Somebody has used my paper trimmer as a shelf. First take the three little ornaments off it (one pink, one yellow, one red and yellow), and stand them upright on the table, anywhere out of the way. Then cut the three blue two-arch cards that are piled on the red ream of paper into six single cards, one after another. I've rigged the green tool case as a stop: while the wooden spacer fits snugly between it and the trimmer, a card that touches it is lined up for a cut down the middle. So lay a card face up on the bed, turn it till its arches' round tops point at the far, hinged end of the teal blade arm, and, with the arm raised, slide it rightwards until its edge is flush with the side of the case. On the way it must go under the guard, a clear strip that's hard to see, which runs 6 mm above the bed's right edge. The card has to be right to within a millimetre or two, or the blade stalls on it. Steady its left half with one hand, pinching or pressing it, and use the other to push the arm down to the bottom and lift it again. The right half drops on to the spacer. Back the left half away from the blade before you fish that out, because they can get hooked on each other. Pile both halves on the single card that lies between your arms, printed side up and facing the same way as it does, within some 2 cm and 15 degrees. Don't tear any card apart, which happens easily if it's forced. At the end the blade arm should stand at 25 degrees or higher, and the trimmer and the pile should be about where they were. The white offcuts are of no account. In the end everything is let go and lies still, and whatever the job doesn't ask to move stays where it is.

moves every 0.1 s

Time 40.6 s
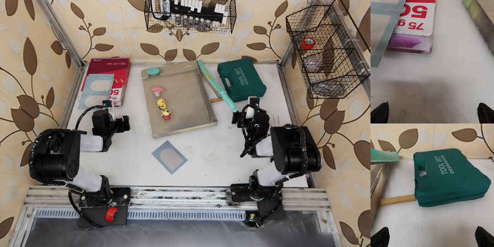C561 R561708386494530595600504505094 L414720380500560580600494505093

L511494508497501500492
L521488516495502500492
L530480525493503500500
L522482521495501500500
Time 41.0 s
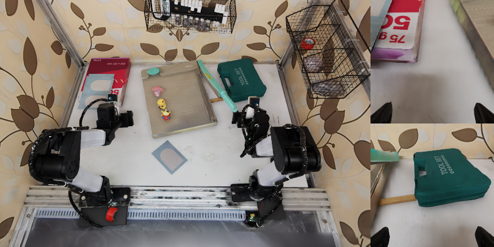C561 R561708386494530595600504505094 L421715386503562578600494500086

L519488517493500501500
L520494513490500501500
L527489519489501502500
L520488516493500501500
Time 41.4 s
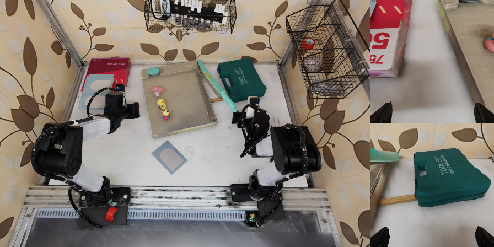C561 R561708386494530595600504505094 L429710392505567574600495498086

L519489515492499501500
L520492513490499502500
L528488519490501502500
L522488514493501501500
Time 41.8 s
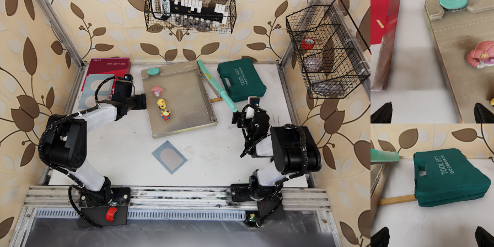C561 R561708386494530595600504505094 L437706399506572569600496496086

L521491512493500502500
L523494511491500502500
L530492516491501502500
L524492512494500502500
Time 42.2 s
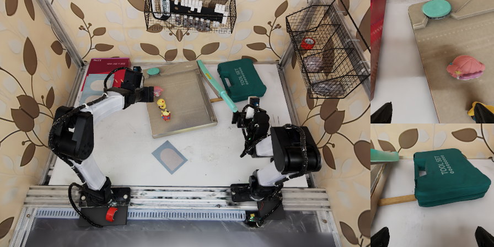C561 R561708386494530595600504505094 L446702404507576565600497493086

L519495508494499502500
L515499505494499502500
L516499507495499502500
L515499506496500502500
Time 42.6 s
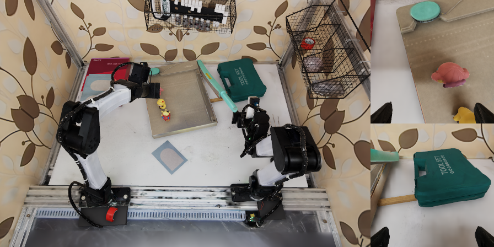C561 R561708386494530595600504505094 L452702407506579561600498493086

L513498504497500501500
L510498504497499501500
L509497504
L509497505498499501500
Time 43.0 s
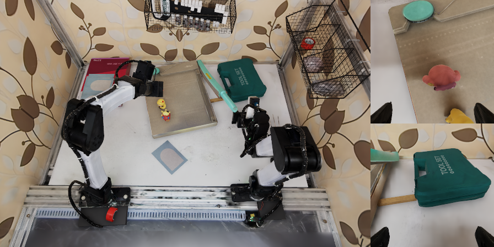C561 R561708386494530595600504505094 L455701408506581559600498492086

L509497505
L509497505
L506498504
L504498502
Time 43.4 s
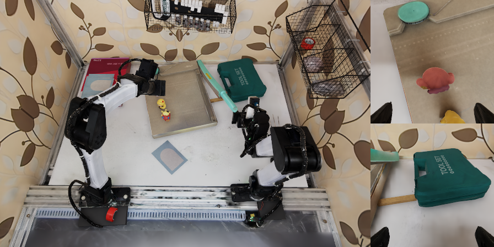C561 R561708386494530595600504505094 L457701409506582558600498492086

L502498502
L501498503
L502498503
L502497503
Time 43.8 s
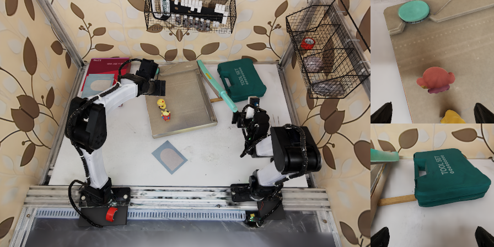C561 R561708386494530595600504505094 L457701409506582557600498492086

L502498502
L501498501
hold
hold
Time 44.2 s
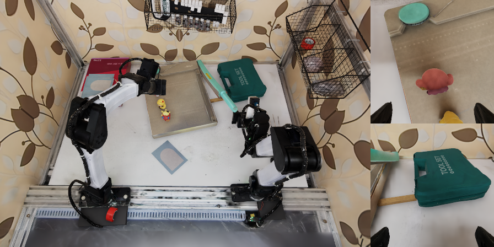C561 R561708386494530595600504505094 L458701409505581558600499493086

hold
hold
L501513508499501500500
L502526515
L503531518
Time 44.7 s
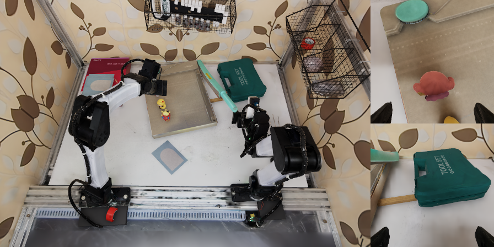C561 R561708386494530595600504505094 L458706411504583556600500493086

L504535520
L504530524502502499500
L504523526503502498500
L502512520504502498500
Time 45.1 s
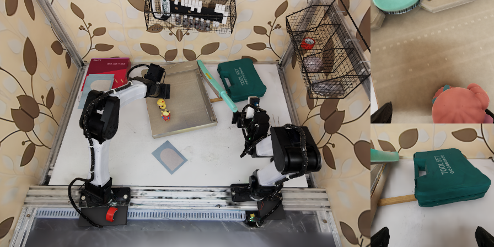C561 R561708386494530595600504505094 L461717416505583555600499492086

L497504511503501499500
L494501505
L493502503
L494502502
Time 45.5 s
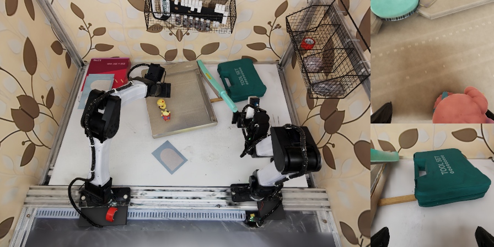C561 R561708386494530595600504505094 L461717418506582557600498492086

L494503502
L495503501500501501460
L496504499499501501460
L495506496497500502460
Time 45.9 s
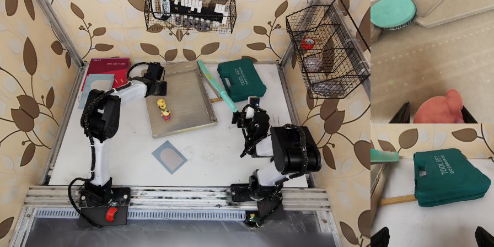C561 R561708386494530595600504505094 L462716419509580559599496490044

L491508495497499503460
L489508495497498504460
L489508495497498504460
L489508495497498504460
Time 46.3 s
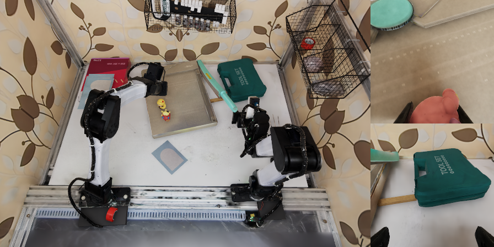C561 R561708386494530595600504505094 L463716419510580559599496489040

L489489494497498504490
L488470493497498504490
L476468486497498503490
L470467480
L476466479503502497490
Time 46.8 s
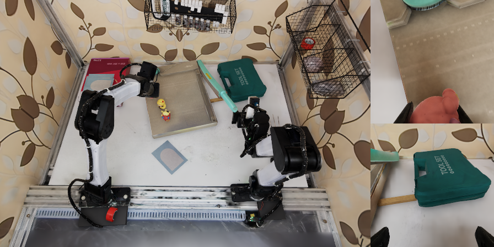C561 R561708386494530595600504505094 L449715413498586550600505495040

L485468480506504495490
L493468485509506493490
L494469487511507491490
L495469490513507490490
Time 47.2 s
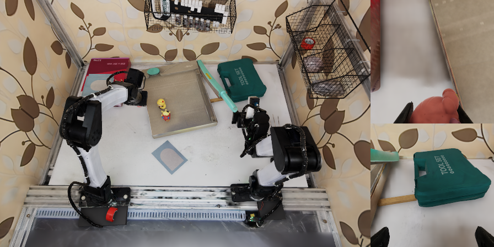C561 R561708386494530595600504505094 L436717401494589545600508496040

L495469492514507489490
L497469494515507489490
L499470494515508490490
L499472493516508490490
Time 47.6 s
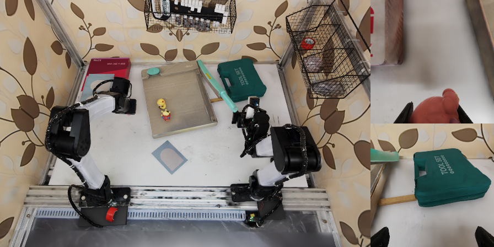C561 R561708386494530595600504505094 L425718391495589544600507497040

L499474493516508490490
L503483499516508491490
L509489507516508491490
L515492514516508491490
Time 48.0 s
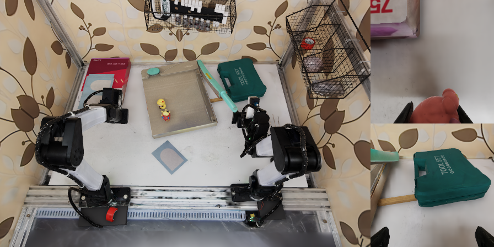C561 R561708386494530595600504505094 L417722381495590544600507497040

L519486520516508491490
L521483526517507491490
L523483529517507491490
L523486527515506492490
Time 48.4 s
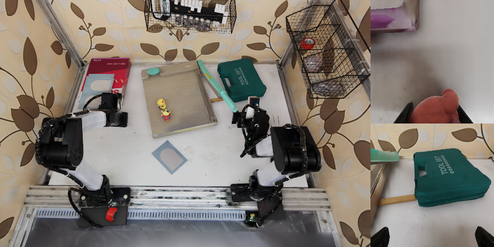C561 R561708386494530595600504505094 L417725381496588547600506496040

L523489526514506492490
L522491523512506492490
L522491520511506492490
L522494517509506492490
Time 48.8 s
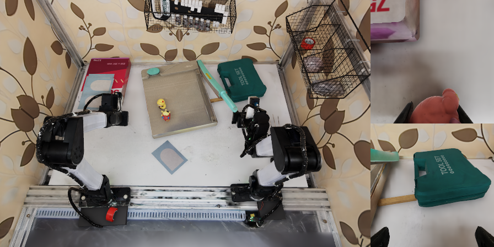C561 R561708386494530595600504505094 L417725383497585552600506496040

L522497515507506492490
L522500513506506492490
L522501511505506492490
L522501508504506492490
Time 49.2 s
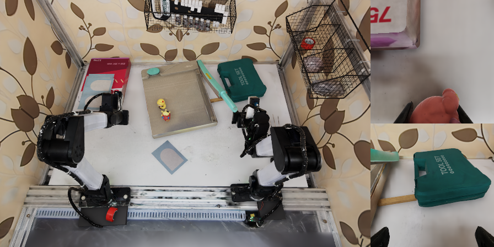C561 R561708386494530595600504505094 L417725386497583555600506496040

L522501506503506492490
L522501505502506493490
L522501505502506493490
L522501504502506493490
L521501504502506493490
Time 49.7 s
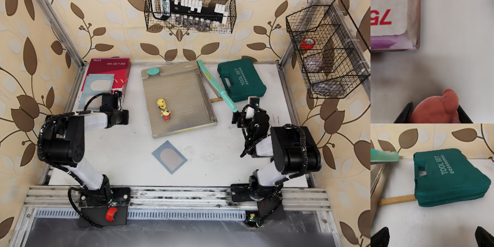C561 R561708386494530595600504505094 L417725386497583556600506496040

L521501504502506493490
L519501503501506493490
L519501502501505493490
L518501501500505493490
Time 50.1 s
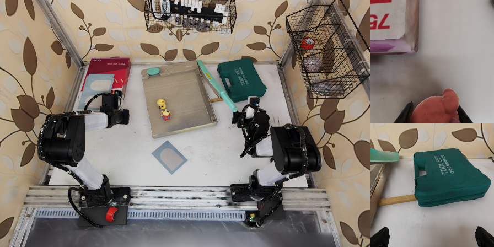C561 R561708386494530595600504505094 L418725387498582557600505496040

L517501501500505494490
L516501500500504494490
L515501499499504495490
L512501499499503496490
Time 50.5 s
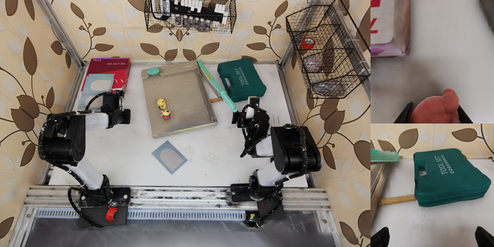C561 R561708386494530595600504505094 L420725388502582558600502493040

L507501498499502497490
L505501498
L504501498
L504501498
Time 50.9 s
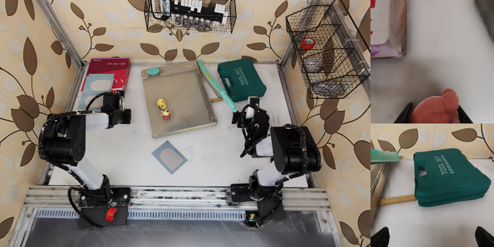C561 R561708386494530595600504505094 L421725388503581558600501492040

L503501498
L503501498
L502501498
L502502498
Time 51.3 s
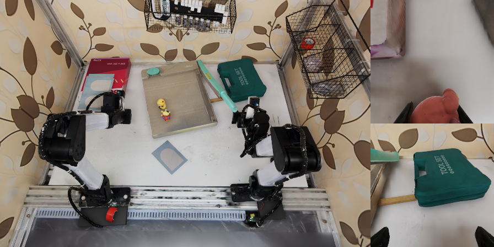C561 R561708386494530595600504505094 L421725388504581558600501492040

L502501498
L502501498
L501501498
L501501498
L501501498
L501502498
L500501498
L500501498
hold
L500501499499500500526
L500500499499500500526
L500500499500500500524
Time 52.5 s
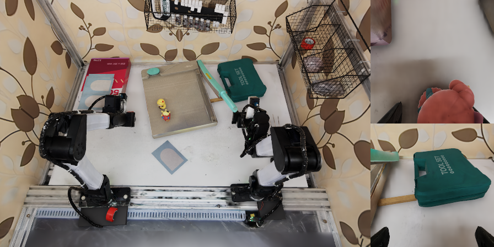C561 R561708386494530595600504505094 L424729383508586551599497490064

L494490511506498502500
L491482519510497503500
L492482519510497503500
L493466510509498502500
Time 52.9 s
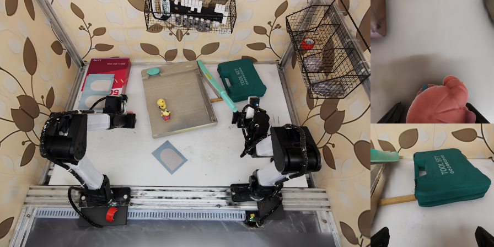C561 R561708386494530595600504505094 L424729383508586551599497490065

L494452500508498502500
L502442491507501501507
L510445484503504501507
L524464483499508501500
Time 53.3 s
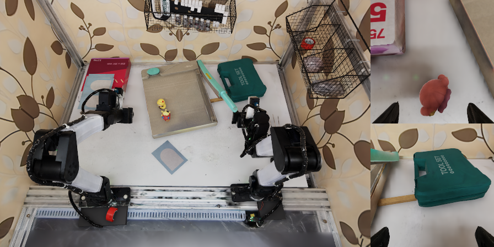C561 R561708386494530595600504505094 L425712382508580559599498488071

L536481483496512501500
L540491484495513502500
L540490486497513501500
L540485490499513501500
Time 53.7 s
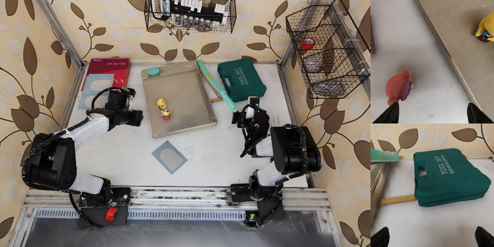C561 R561708386494530595600504505094 L438710377516583553596499473071

L539482492501512500500
L540481492501512500500
L540481492501512500500
L538482492501511500500
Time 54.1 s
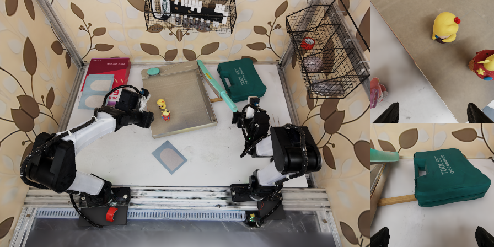C561 R561708386494530595600504505094 L452706374524583551591499459071

L526486495501508500500
L521492497500506500500
L518495499500505501500
L520495500500505500500
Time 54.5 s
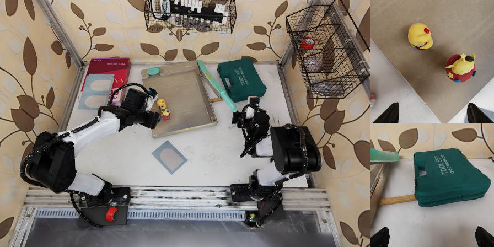C561 R561708386494530595600504505094 L459703372528582549588499452071

L519496501500505500500
L515497501500504501500
L513497501500503501500
L512497501500503501500
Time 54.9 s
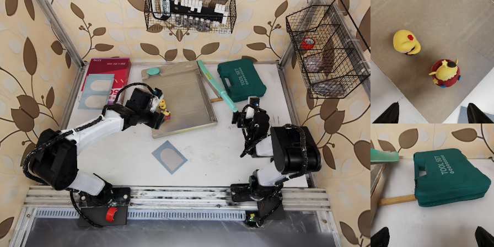C561 R561708386494530595600504505094 L464703372530582548585499448071

L511497502500503500500
L511497502500503500500
L510497502
L508497502
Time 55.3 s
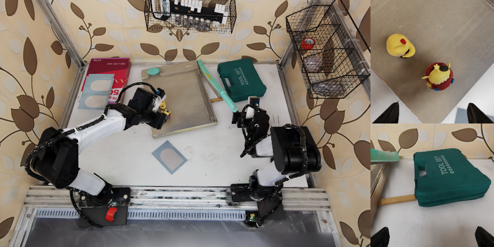C561 R561708386494530595600504505094 L466703372531582547584499446071

L506497502
L504498502
L503498502
L503498502
L503498502
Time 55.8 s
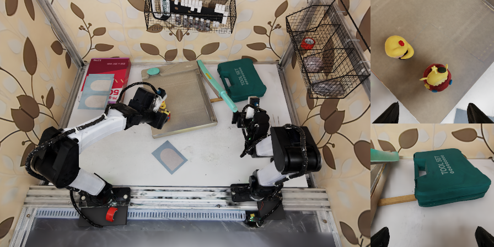C561 R561708386494530595600504505094 L467702372532582547584499446071

L503498502
hold
hold
hold
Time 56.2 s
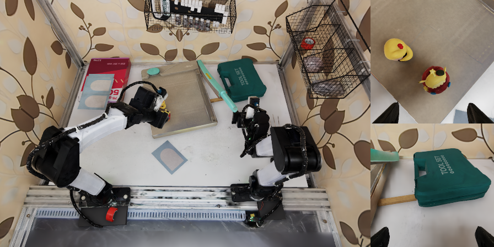C561 R561708386494530595600504505094 L467702372532582547584499446071

hold
L505513507
L510525513
L512528516501501500500
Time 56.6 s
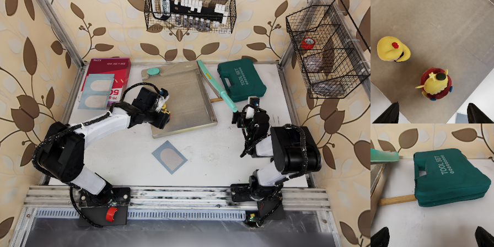C561 R561708386494530595600504505094 L468707374530584545584499445071

L515528519
L516527522504501498500
L515524521504501498500
L511513515504501498500
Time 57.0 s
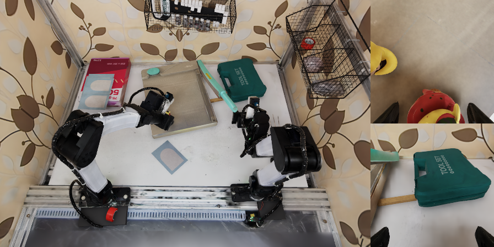C561 R561708386494530595600504505094 L472719377529585543584499445071

L508499511505500497500
L506490509506500496500
L504491507505500497500
L503493505504500498500
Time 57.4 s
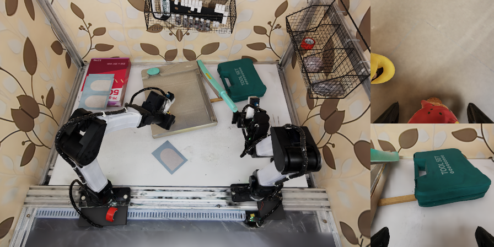C561 R561708386494530595600504505094 L473719379531584545583499445071

L502494504503500498500
L501495503502500499460
L500496502502500499460
L500497501501500500460
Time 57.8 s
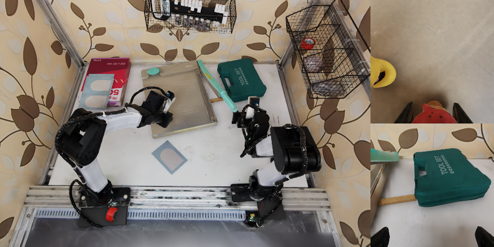C561 R561708386494530595600504505094 L473718380532583546583499445040

L500498500501500500460
L500498500501500500460
L500498500501500500460
L499479499
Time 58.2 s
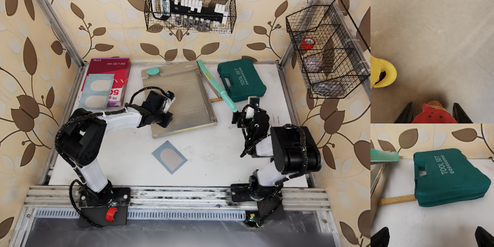C561 R561708386494530595600504505094 L473718380531583546584499445040

L497459499
L483461495500497499490
L470470494501493499490
L458491487498491501490
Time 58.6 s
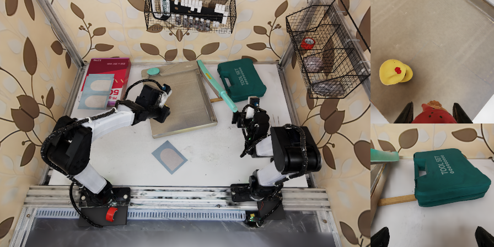C561 R561708386494530595600504505094 L470705380533579552585499447040

L450510482495489503490
L450518481494489503490
L451516482495489502490
L465509488497491501490
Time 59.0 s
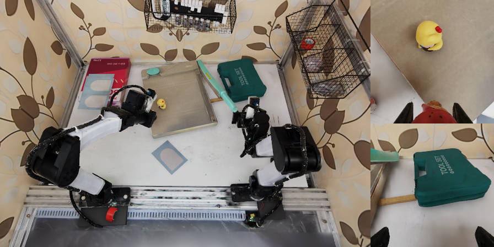C561 R561708386494530595600504505094 L454708375525582552590500457040

L467507488498491500490
L465508487498491500490
L458512483498489500490
L467509489499491500490
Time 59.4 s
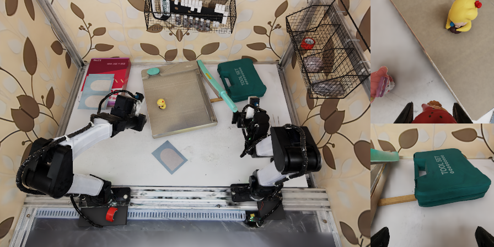C561 R561708386494530595600504505094 L443710371519582554594500467040

L474516490499493500490
L479521493499495499490
L479526492499495499490
L485518496500496499490
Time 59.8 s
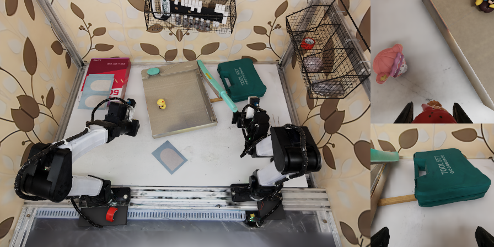C561 R561708386494530595600504505094 L435716368514584553597500474040

L495513501
L500512504
L501516502
L500519500
